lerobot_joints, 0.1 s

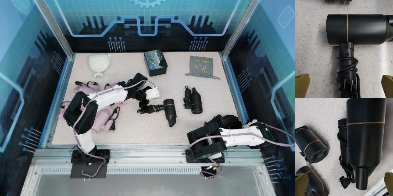R joints -81 57 39 -74 -39 -18, 122 -406 121, 61 13 -78, -69 -40 -60, 90. L joints -40 104 70 -25 27 37, 283 -31 98, 5 -63 -77, -100 -9 0, 89. Camera -172 -1 943, 50 0 -87, 0 -100 0
{"right_j1.pos": -81.1, "right_j2.pos": 56.8, "right_j3.pos": 39.2, "right_j4.pos": -74.1, "right_j5.pos": -38.7, "right_j6.pos": -17.7, "right_grip.pos": 96, "left_j1.pos": -39.8, "left_j2.pos": 103.7, "left_j3.pos": 69.7, "left_j4.pos": -25.2, "left_j5.pos": 27.4, "left_j6.pos": 36.9, "left_grip.pos": 96}

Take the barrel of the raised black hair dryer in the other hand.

{"right_j1.pos": -81.1, "right_j2.pos": 56.8, "right_j3.pos": 39.2, "right_j4.pos": -74.1, "right_j5.pos": -38.7, "right_j6.pos": -17.7, "right_grip.pos": 97, "left_j1.pos": -39.9, "left_j2.pos": 104.5, "left_j3.pos": 67.7, "left_j4.pos": -22.3, "left_j5.pos": 27.5, "left_j6.pos": 36.7, "left_grip.pos": 96}
